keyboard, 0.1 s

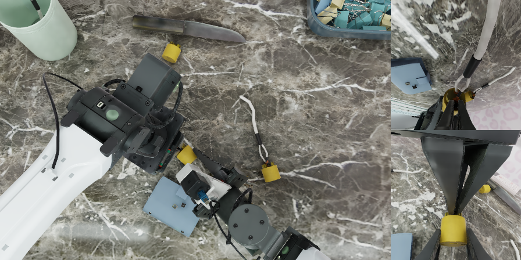R 10 684 53, -61 35 71, 67 -25 70, 31. L -20 667 77, 37 93 -6, 49 -14 86, 8. Camera 768, 2 99 16, 100 -2 0

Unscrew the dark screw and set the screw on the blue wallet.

R> a1 s1 x31 L> a2 r1 w1 x7
